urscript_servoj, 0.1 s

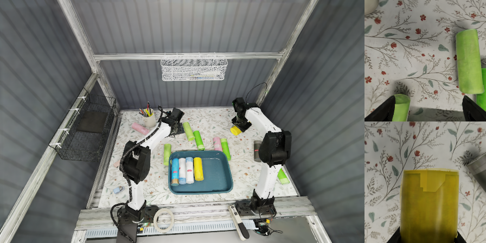R joints 5 116 103 -65 19 61, 437 -324 139, 21 -30 -93, -85 -52 -2, 48. L joints -29 111 91 -43 -12 -36, 435 112 131, 48 -3 -88, 16 -98 12, 77. Camera -124 90 908, 63 -4 -77, -6 -100 0
servoj([0.0821, 2.0176, 1.7918, -1.1347, 0.3371, 1.0688]) # right
rq_move(129) # right
servoj([-0.4995, 1.9370, 1.5851, -0.7564, -0.2022, -0.6266]) # left
rq_move(52) # left

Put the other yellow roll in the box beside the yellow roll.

servoj([0.2499, 1.7806, 1.4746, -1.0283, 0.3072, 0.9183]) # right
rq_move(244) # right
servoj([-0.5001, 1.9374, 1.5885, -0.7541, -0.2030, -0.6264]) # left
rq_move(51) # left
